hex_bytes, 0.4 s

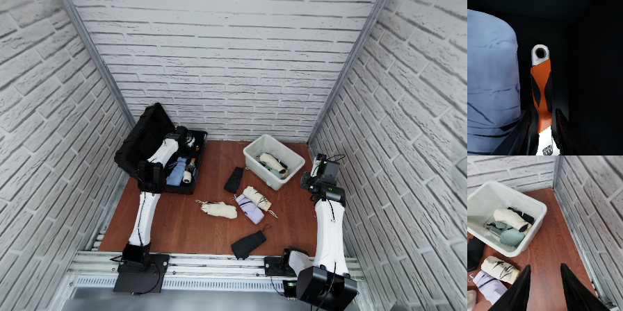R 348 665 410, 20 73 66, 96 -1 -28, 45. L -228 885 701, 27 92 29, 96 -23 -16, 33. Camera 915, 2 78 63, 100 -3 0

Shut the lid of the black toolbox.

8008008008008008008448007FD809800800800A60
